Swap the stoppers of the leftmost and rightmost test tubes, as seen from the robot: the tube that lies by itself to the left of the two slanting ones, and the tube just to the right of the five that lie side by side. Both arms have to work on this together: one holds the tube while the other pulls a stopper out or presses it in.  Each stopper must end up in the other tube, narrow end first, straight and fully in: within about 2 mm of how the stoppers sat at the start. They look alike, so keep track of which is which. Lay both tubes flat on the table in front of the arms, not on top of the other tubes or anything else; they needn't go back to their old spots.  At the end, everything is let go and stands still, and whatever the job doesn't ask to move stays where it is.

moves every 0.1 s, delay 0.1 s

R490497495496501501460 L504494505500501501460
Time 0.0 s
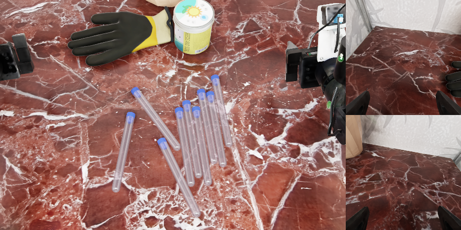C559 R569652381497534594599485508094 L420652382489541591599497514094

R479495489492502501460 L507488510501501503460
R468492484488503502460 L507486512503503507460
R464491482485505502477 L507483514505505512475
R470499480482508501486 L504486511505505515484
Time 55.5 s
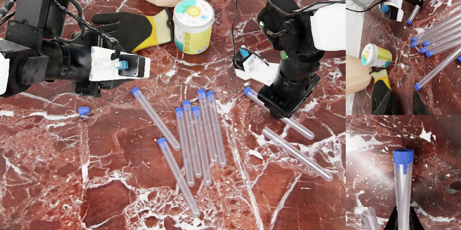C559 R553674354501600501567499574014 L483647361567565535492554416029

R499498500500500501511 L443521490473479513500
R499495500 L444522488473480513500
R499487500 L447527487473481513500
R499479500 L448533486472481514500
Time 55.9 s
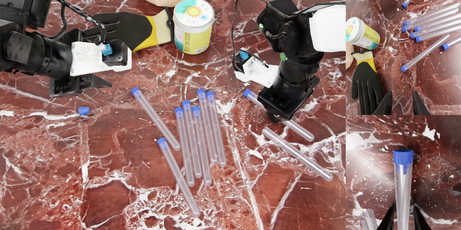C559 R553675354501600500567499575026 L473650358558577526500532405029

R501470489500500501508 L453537486472482514500
R503463479501500501508 L457536488473482514500
R506468466501501501505 L463532491480485512500
R510480455 L468527494486487510500
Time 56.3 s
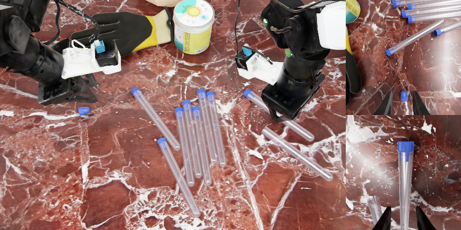C559 R554669352501600501567498575033 L466658355550586511508508401029

R510491451 L471523495490489509500
R506495466 L474518497494491508500
R503500477 L474514498495492508500
R501505484 L475510499497493507500
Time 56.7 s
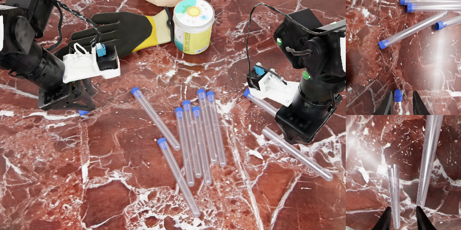C559 R557666339501600499567500575034 L465663354548588506512500401029

R501508483 L475509499497493507500
R499503490502501502500 L475509499497493507500
R496502499504501503500 L475509499497493507500
R495503503504501503500 L479509498497494506500
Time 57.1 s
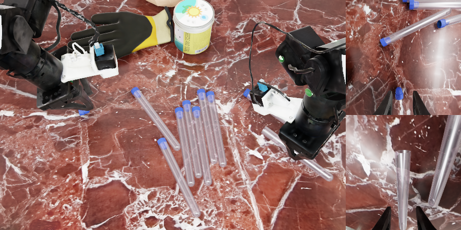C559 R559670333502600497567501574034 L463663355546588507514500401029

R495505503503501502500 L487507496497497505500
R495505502503501502500 L494506494498498503500
R495505502 L497505495
R496507500 L499503497
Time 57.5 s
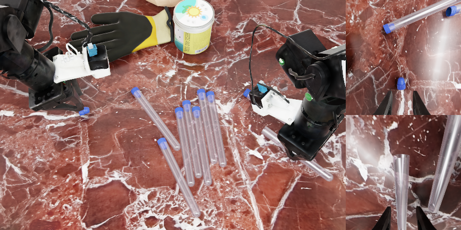C559 R559672334501600500567499574034 L459664355542591507518500402029

R496506500
R496505500 L501498502
R496504500 L501498502
R496502500 L501498502
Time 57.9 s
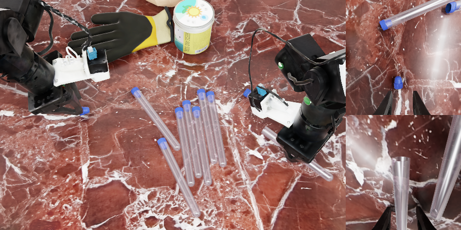C559 R559674334501600500567499574034 L458666354541591506519498402029

R497501499 L501498502
R497500499 L501498501
R497499498 L501498501
R497499498 L501498500
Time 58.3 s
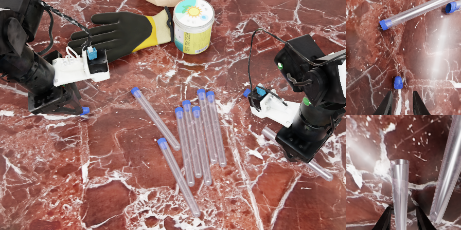C559 R558675335501600501567499574034 L458666354541591506519498402029

R497499497 L501498500
R498499498 L501498500
R499499498
R499500498
hold
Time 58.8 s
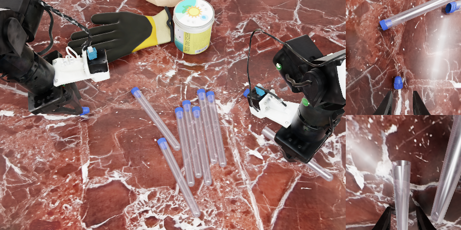C559 R558675335501600501567499574034 L458666354541591506519498402029

hold
hold
hold
hold
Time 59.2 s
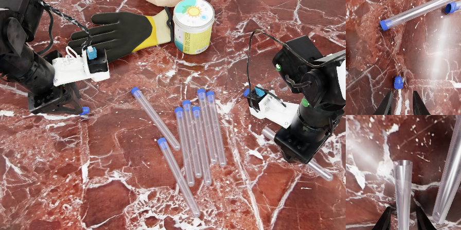C559 R558675334500600501568499574034 L458665354541591506519498402029

hold
hold
R500499500500500500465 L498509503500499500500
R500499500500500500465 L495517506500497500500
R500499500500500500486 L495523506499497500500
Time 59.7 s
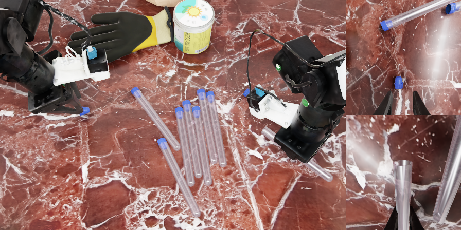C559 R558675334500600501568499574014 L458665354541591507519499402029

R500498500500500500486 L496528504498497500500
R500494501500500500486 L498525502
R500489501 L499520502
R499479501 L499513503
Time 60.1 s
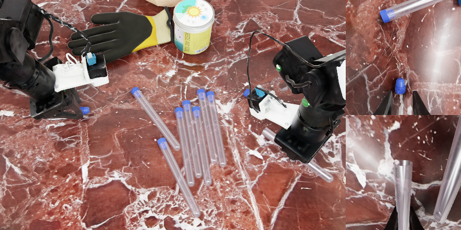C559 R558675333501600500568500574014 L457671355541591507521498402029

R498470504 L499510502
R495461508 L499510500
R494457508 L499509499
R489458511 L499509498
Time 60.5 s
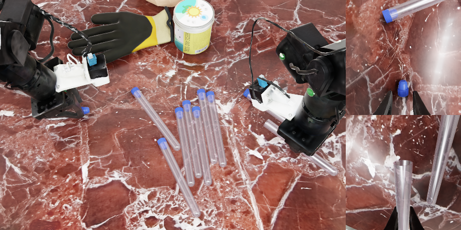C559 R557666335500600501567499574014 L457672356541591509521500402029

R485460514 L499509498
R485467513 L499508498
R482474516497500498490 L499505499499500500493
R479480518496500498490 L499502500500500500493
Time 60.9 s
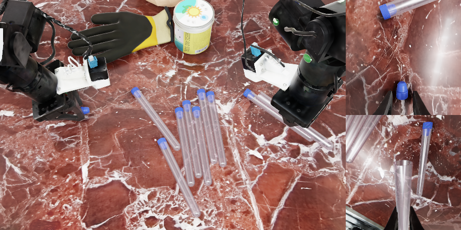C559 R552653340499600504567498575014 L457674356541591507522498402028

R483487516497501498490 L499500500500500500495
R485491515 L500500500500500500477
R487494513498501499490 L500500500500501500478
R490496511 L500499500500501500487
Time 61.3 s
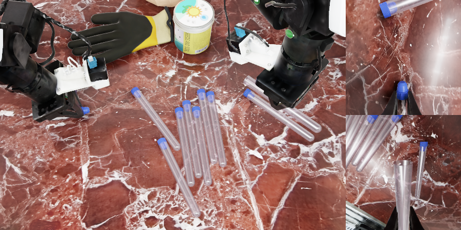C559 R546649345500600501566499575014 L457674356541591507522498402014

R493498509 L500499500500500500487
R498500504 L500494500500500500487
R499500503 L500490500
R498500504 L500480501
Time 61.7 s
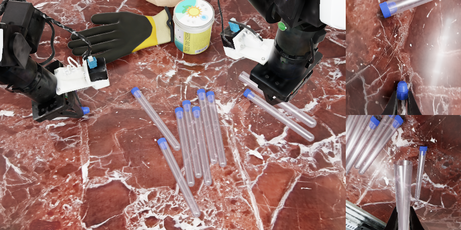C559 R544648347500600500566500575014 L457674356541591507522498402014

R498500505 L501470502
R498500505 L503458505504501499490
R499500503 L505451507507502499490
L510453507513506497490
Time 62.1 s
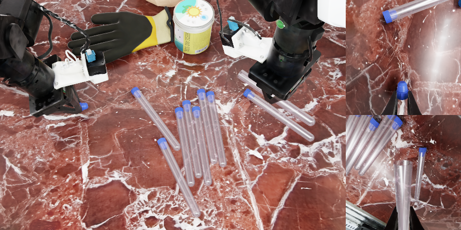C559 R544648347500600500566500575014 L457668356541591507522498402014

L514458506517509496490
L520463507521511495490
L526468508523513495490
L531474510525514494490
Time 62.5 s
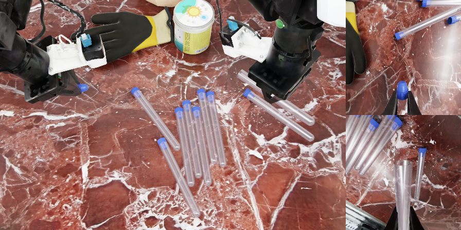C559 R544648348500600500566500575014 L459657358545587518517511402014

L533475514527514494490
L534476517528513493490
L536475520530513493490
L537475521531513492490
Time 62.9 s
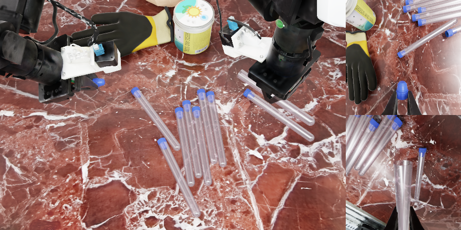C559 R544648348500600500566500575014 L468654359552580528506529405014

L538475521531513492490
L539474521532513492490
L540473522533513491490
L540476521533512491490
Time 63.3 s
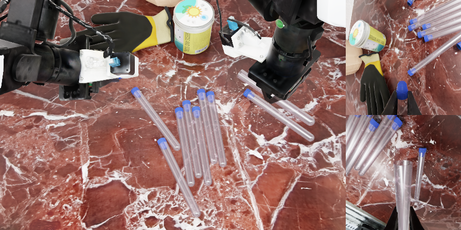C559 R544648348500600500566500575014 L478652362561569538498550414014

L540479519532512491490
L541480518532512492490
L541478517533512491490
L541476516533512491490
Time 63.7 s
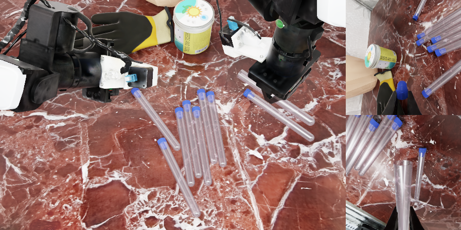C559 R544648348500600500566500575014 L487652365569557544492567426014

L540476514533512490490
L541475512534512490490
L541475509534512490490
L541474506534512489490
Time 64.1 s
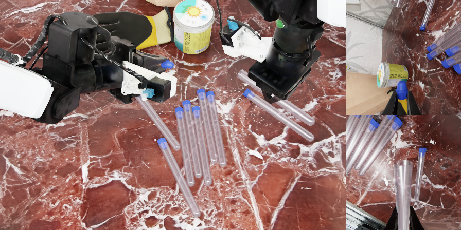C559 R544648348500600500566500575014 L499653369579540547489584447014

L540472505534511489490
L541470503535511488490
L541466503535511488490
L531465503529508489490
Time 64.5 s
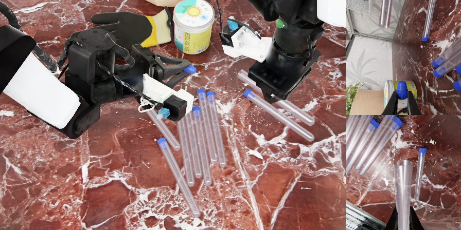C559 R544648348500600500566500575014 L510655368586525544488594468014

L526466500525506490490
L523469498522505491490
L524474497519505492490
L520479497516504494490
